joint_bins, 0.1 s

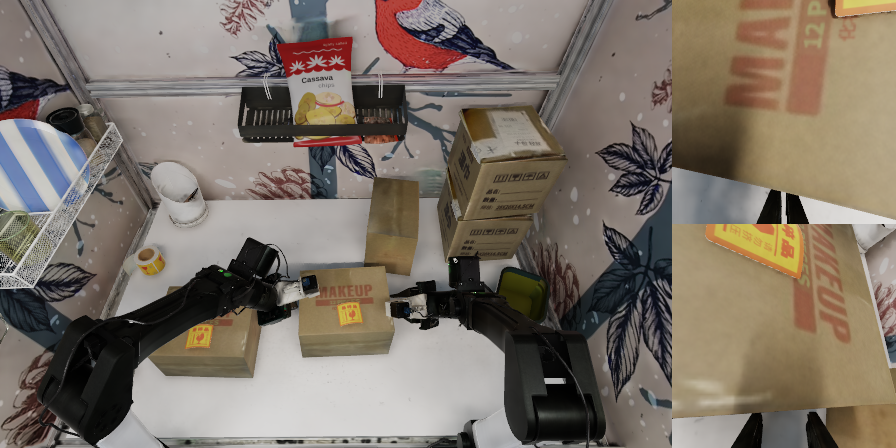R joints -2 86 40 -13 -48 -94, 320 -191 104, 38 73 -57, 83 1 56, 26. L joints -32 96 66 -31 16 49, 320 53 114, 24 -48 -84, -97 -14 -20, 0. Camera -116 -43 909, 65 -2 -76, -4 -100 -1

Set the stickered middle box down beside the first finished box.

131 128 127 130 125 129 77 126 129 130 131 132 127 0
